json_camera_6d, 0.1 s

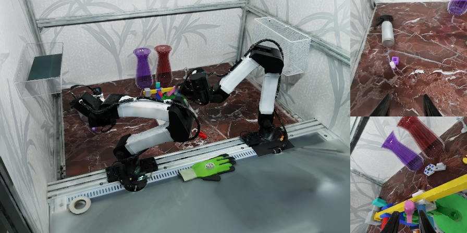R 22 -139 1362, -55 -31 78, 65 42 63, 25. L -301 3 1181, -24 -1 97, 96 -17 24, 41. Camera 861, 0 -80 -60
{"right": {"position": [0.022, -0.139, 1.362], "rotation": [0.521, -0.853, 0.032, 0.655, 0.424, 0.626], "gripper": 0.025}, "left": {"position": [-0.301, 0.003, 1.181], "rotation": [-0.164, -0.985, -0.050, 0.956, -0.171, 0.240], "gripper": 0.041}}

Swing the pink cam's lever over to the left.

{"right": {"position": [0.020, -0.147, 1.369], "rotation": [0.534, -0.845, 0.020, 0.653, 0.428, 0.625], "gripper": 0.026}, "left": {"position": [-0.301, 0.003, 1.181], "rotation": [-0.164, -0.985, -0.051, 0.956, -0.171, 0.240], "gripper": 0.042}}
